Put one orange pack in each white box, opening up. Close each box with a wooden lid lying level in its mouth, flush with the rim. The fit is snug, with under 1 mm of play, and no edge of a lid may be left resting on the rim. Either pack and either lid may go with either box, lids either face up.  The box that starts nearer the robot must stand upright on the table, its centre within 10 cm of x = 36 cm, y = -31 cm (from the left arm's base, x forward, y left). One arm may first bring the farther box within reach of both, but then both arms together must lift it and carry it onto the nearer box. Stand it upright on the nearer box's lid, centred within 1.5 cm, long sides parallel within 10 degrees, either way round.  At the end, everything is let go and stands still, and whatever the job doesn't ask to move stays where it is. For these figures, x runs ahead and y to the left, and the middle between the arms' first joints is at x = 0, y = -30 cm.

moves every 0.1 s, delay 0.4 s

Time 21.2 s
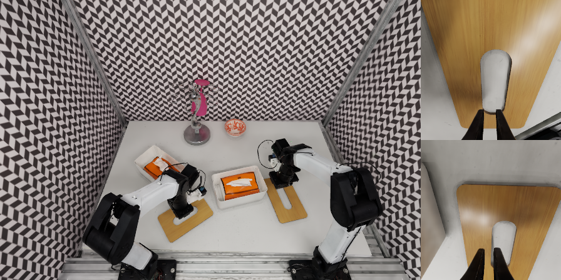C551 R569713353498600500597503525012 L466716326496600496558499418013

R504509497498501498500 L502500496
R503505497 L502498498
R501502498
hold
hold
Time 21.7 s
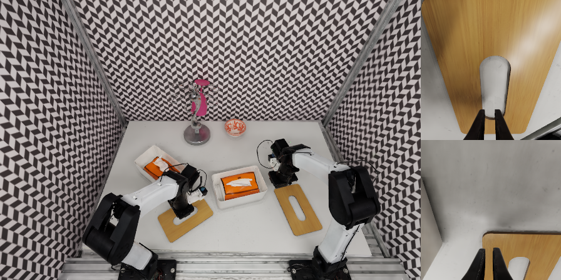C551 R570715354499600500597501524011 L467717326498600497556499417011

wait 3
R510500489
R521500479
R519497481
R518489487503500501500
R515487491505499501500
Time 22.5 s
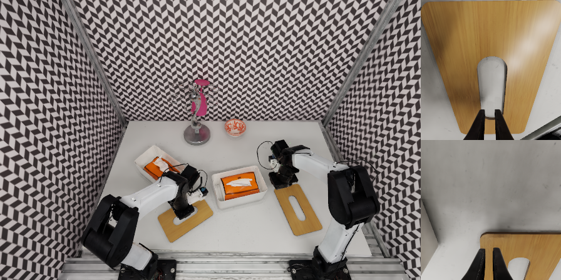C551 R570717354500600499597500523011 L468716326499600498555499417011

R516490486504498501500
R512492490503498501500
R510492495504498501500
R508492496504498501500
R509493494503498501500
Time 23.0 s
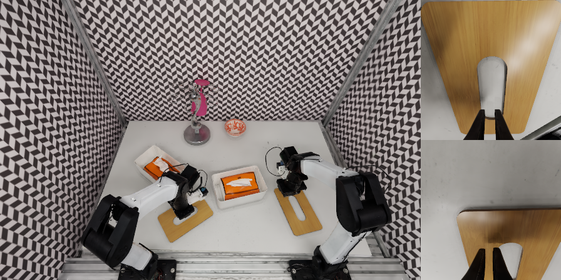C551 R578718345501600496598500520011 L468716326499600498555499417011

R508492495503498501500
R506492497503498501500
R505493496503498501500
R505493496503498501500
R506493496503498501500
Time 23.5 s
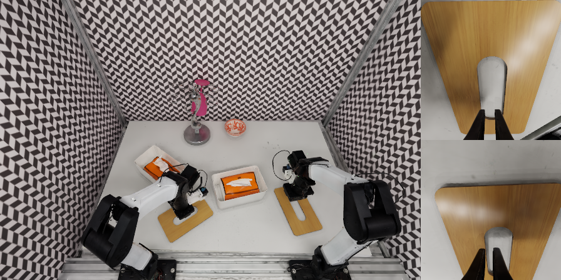C551 R583718340500600496598500519011 L468716326499600498555499417011

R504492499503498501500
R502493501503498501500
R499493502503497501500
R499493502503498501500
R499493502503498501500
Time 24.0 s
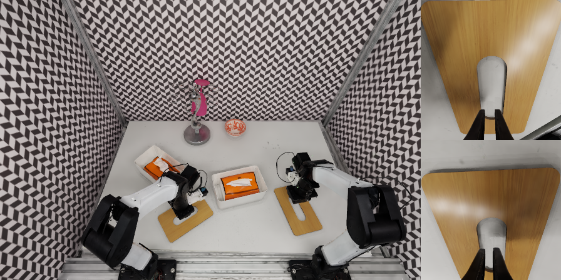C551 R586718338500600496598500519011 L468716326499600498555499417011

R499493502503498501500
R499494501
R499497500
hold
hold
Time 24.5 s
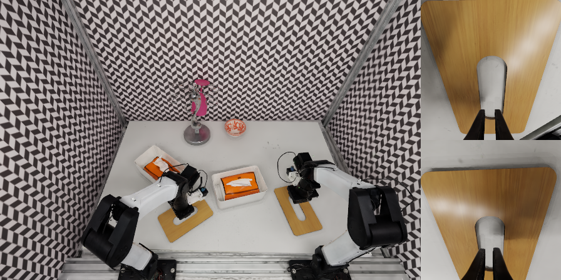C551 R586717338500600498598500520011 L468716326499600498555499417011

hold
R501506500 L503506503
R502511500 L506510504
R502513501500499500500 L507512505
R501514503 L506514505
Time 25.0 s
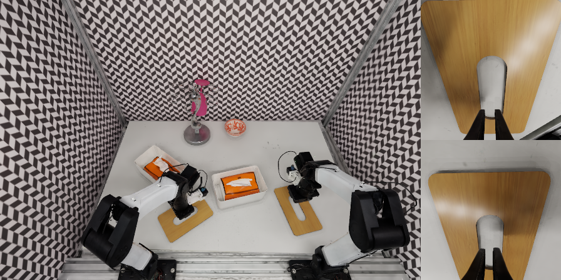C551 R586716338500600499598500521011 L468716326499600498555499417011

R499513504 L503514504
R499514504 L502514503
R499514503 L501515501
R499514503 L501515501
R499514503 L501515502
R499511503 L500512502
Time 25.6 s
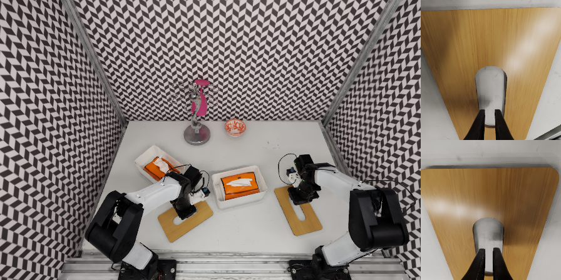C551 R587719338500600500598500522011 L469719326499600498554499416011

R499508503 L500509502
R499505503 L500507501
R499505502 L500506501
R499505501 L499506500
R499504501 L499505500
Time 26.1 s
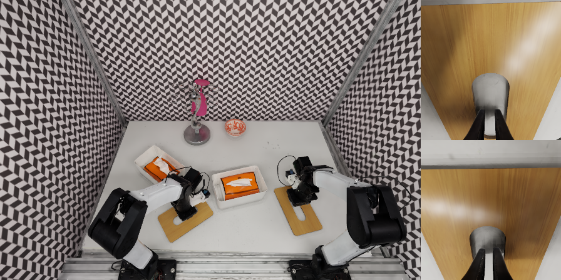C551 R587722338500600500598500522011 L470722327499600498554499416011

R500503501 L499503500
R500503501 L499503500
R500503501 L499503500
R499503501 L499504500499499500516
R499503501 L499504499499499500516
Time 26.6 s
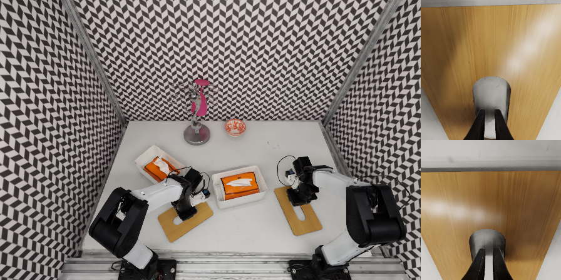C551 R587723338500600500598500522011 L470723327499600498555499416011

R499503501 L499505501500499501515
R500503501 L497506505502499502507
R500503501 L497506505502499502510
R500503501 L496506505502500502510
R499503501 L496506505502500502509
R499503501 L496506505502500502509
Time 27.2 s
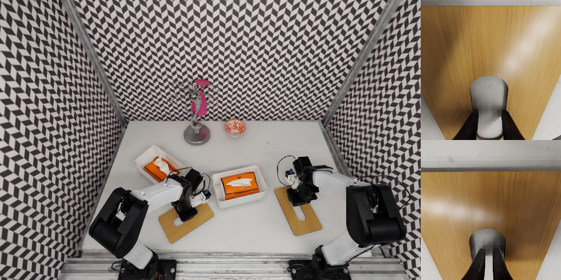C551 R587723338500600500598500522011 L471723325501600496555496416027

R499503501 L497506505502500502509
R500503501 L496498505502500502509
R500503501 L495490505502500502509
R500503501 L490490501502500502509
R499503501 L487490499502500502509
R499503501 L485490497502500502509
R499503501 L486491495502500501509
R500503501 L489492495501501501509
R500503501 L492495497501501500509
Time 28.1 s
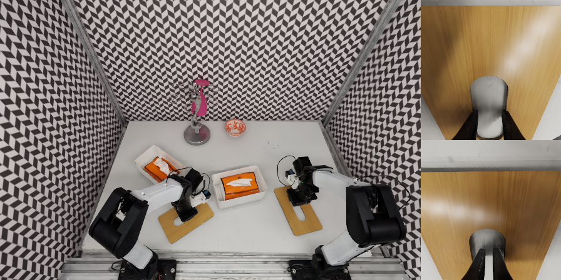C551 R587723338500600500598500522011 L470723325500600496555497417027

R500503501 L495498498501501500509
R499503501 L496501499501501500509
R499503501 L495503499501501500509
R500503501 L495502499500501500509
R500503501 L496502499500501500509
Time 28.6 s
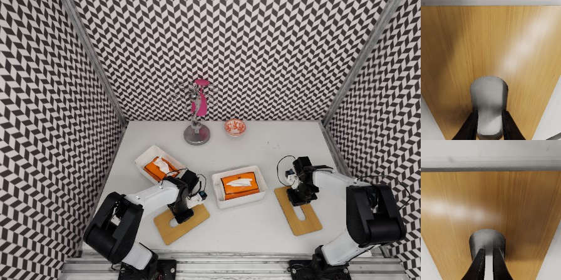C551 R587723338500600500598500522011 L467722324498600497556498417027

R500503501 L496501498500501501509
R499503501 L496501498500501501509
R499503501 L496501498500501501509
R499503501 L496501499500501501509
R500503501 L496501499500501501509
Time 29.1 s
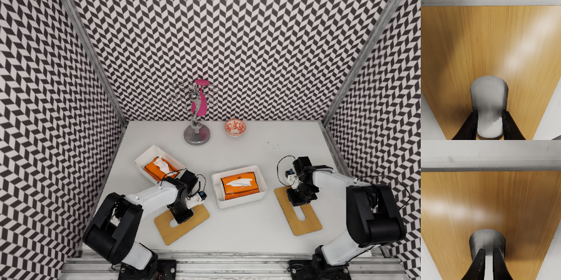C551 R587723338500600500598500522011 L467723324500600497556498417028

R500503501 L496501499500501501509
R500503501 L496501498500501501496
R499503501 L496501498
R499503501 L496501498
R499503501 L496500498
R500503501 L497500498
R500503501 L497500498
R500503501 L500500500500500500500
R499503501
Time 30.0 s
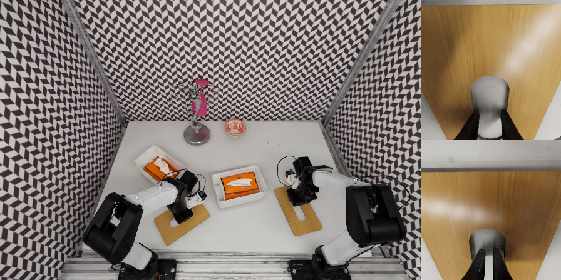C551 R587723338500600500598500522011 L466723324500600498556498417025

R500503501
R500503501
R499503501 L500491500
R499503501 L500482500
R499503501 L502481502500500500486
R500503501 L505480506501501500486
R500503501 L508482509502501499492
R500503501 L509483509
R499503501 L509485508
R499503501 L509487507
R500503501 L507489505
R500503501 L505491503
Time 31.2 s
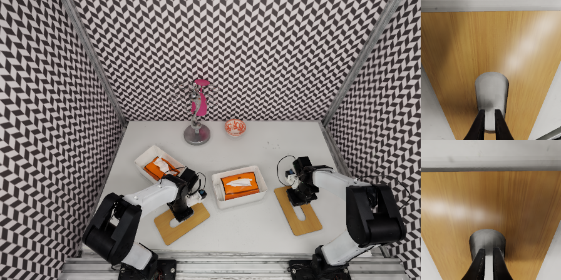C551 R587723338500600500598500522011 L467720325499600497556499417011

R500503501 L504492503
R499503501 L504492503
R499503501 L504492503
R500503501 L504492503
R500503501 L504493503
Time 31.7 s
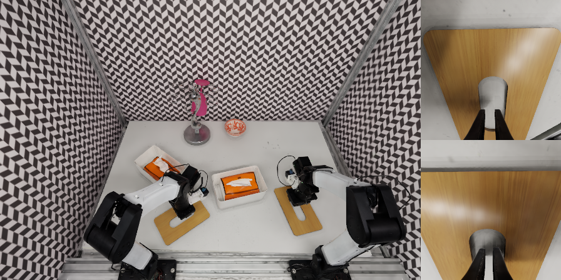C551 R587723338500600500598500522011 L468718326499600498556499417011

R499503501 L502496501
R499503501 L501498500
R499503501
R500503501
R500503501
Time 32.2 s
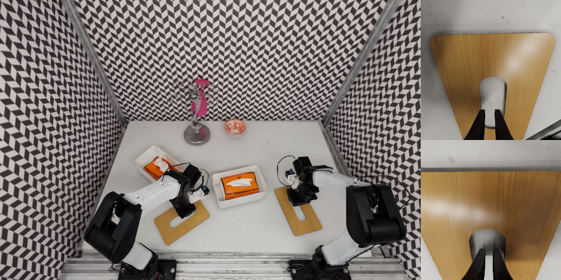C551 R587723338500600500598500522011 L469717327499600498556499417011

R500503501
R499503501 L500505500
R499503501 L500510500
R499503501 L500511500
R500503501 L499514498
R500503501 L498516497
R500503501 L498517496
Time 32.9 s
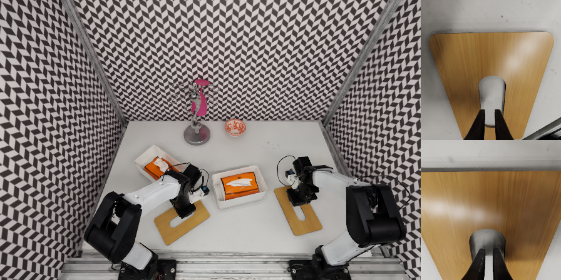C551 R587723338500600500598500522011 L469716327499600498556499417011

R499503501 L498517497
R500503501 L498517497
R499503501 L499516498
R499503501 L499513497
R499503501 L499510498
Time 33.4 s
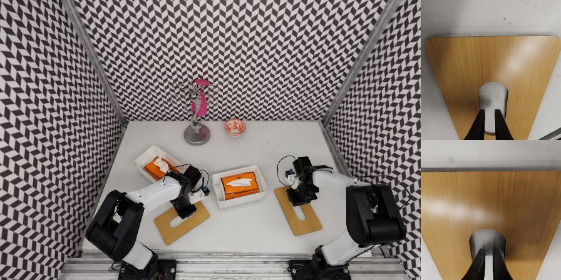C551 R587723338500600500598500522011 L469719327499600498556499417011

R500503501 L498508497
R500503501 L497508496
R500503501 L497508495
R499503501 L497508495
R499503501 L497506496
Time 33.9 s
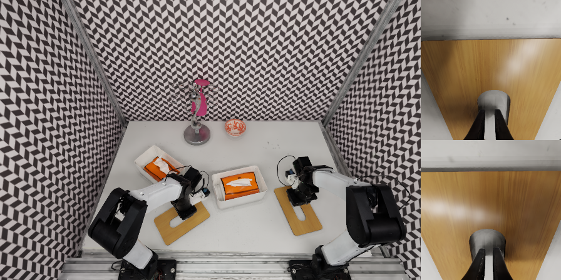C551 R587723338500600500598500522011 L470722328500600499556499417011

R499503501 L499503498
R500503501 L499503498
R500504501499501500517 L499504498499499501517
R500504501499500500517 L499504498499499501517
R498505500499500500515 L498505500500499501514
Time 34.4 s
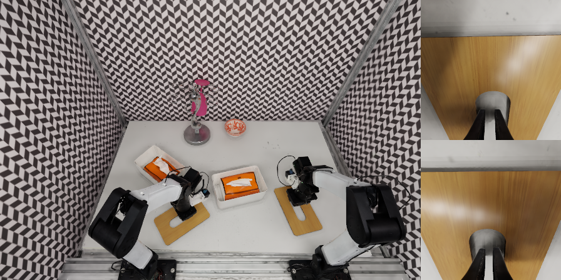C551 R587723338500600500598500522011 L469723327499600498556499417011

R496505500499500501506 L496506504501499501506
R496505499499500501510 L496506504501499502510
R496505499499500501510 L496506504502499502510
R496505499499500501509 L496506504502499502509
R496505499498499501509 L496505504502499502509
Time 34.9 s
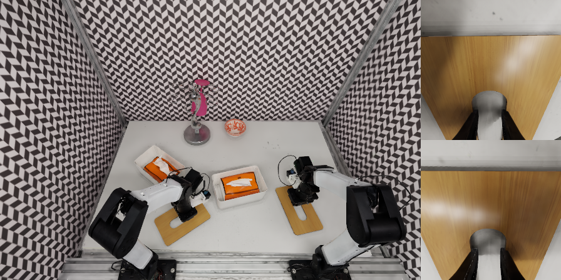C551 R588723339501600500598499521027 L470723325500600496555497416027

R496505498498500501509 L496506504502499502509
R496500498498500501509 L496500504502499502509
R496495499499500501509 L496494504502499502509
R496482499499499501509 L496478504502499502509
R496469500499500501509 L496463504502499502509
R497452501500500501509 L498444505502499501509
R498440501501500501509 L498432503502499500509
R497434498501500501509 L496429499500498500509
R497434493499499501509 L492432493498498501509
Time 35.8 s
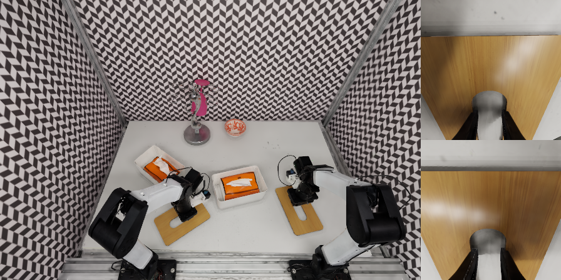C551 R588722338501600499598499521028 L470721326499600496555498417027

R493442490498495500509 L487446496496491502509
R489448489497492500509 L483459500496484502509
R480461490497484499509 L477475510495473501509
R474470494498478498509 L476487517495466500509
R468482497499472498509 L477494523496462499509
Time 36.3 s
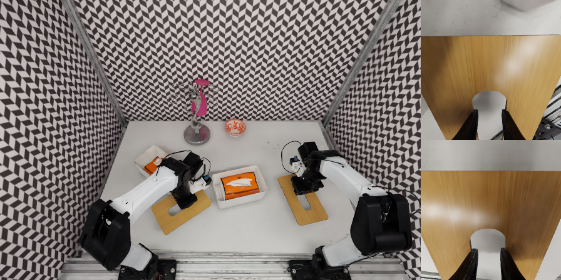C551 R587702342500600502598499522028 L472698330501600501556500417027

R467490500499469497509 L480496525497462498509
R467494504500468497509 L483494526499462497509
R467493507501467497509 L484494527500461496509
R467492509503467497509 L484494528500461496509
R467492510503466497509 L483494529500460496509
